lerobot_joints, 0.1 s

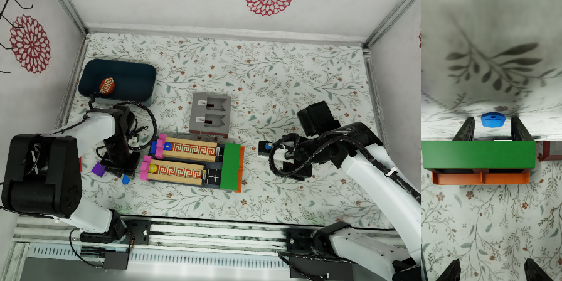R joints 22 78 59 -64 -18 -62, 210 -163 132, 3 33 -94, 100 -7 0, 67. L joints -1 100 49 -62 -2 4, 171 306 15, -39 4 -92, -12 -99 1, 37. Camera 25 37 800, 34 0 -94, 5 -100 2
{"right_j1.pos": 21.9, "right_j2.pos": 77.7, "right_j3.pos": 59.0, "right_j4.pos": -64.4, "right_j5.pos": -18.0, "right_j6.pos": -61.5, "right_grip.pos": 72, "left_j1.pos": -1.5, "left_j2.pos": 100.5, "left_j3.pos": 49.0, "left_j4.pos": -62.1, "left_j5.pos": -1.8, "left_j6.pos": 4.2, "left_grip.pos": 40}

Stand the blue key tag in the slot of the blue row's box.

{"right_j1.pos": 21.9, "right_j2.pos": 77.7, "right_j3.pos": 59.0, "right_j4.pos": -64.4, "right_j5.pos": -18.0, "right_j6.pos": -61.5, "right_grip.pos": 71, "left_j1.pos": -1.9, "left_j2.pos": 101.0, "left_j3.pos": 49.2, "left_j4.pos": -60.7, "left_j5.pos": -1.8, "left_j6.pos": 4.3, "left_grip.pos": 40}
